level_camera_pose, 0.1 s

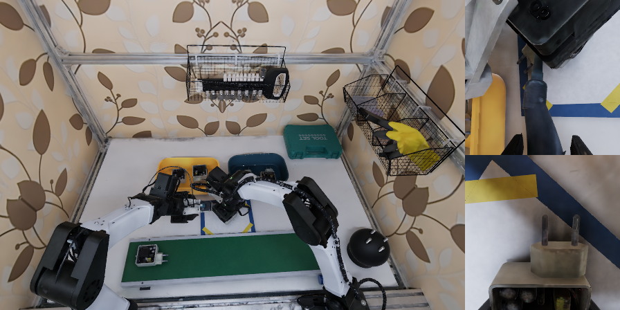R -6 842 437, -12 98 13, 71 -1 71, 59. L -119 784 422, 50 79 36, 1 41 -91, 38. Camera 867, 1 76 65, 100 -2 0
R498710359488598513571499571059 L470696355550579536501541409038

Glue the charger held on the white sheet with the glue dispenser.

R499711359488599512571500571019 L470702355548582532501535406000
